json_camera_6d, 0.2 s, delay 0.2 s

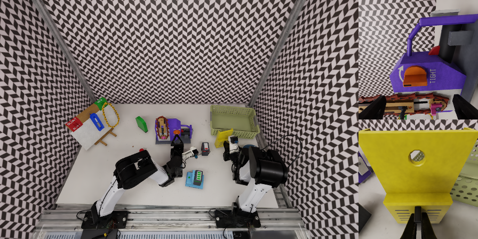R 271 147 937, -24 -51 82, 97 -20 16, 8. L -15 121 905, -2 -77 64, -4 64 77, 86. Camera 878, 0 -63 -78
{"right": {"position": [0.271, 0.147, 0.937], "rotation": [-0.085, -0.833, -0.546, 0.966, -0.203, 0.159], "gripper": 0.008}, "left": {"position": [-0.015, 0.121, 0.905], "rotation": [0.999, 0.012, 0.048, -0.045, 0.636, 0.771], "gripper": 0.086}}

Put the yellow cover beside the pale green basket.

{"right": {"position": [0.269, 0.149, 0.937], "rotation": [-0.081, -0.839, -0.538, 0.965, -0.201, 0.168], "gripper": 0.000}, "left": {"position": [-0.015, 0.120, 0.903], "rotation": [0.999, 0.009, 0.043, -0.039, 0.638, 0.769], "gripper": 0.086}}
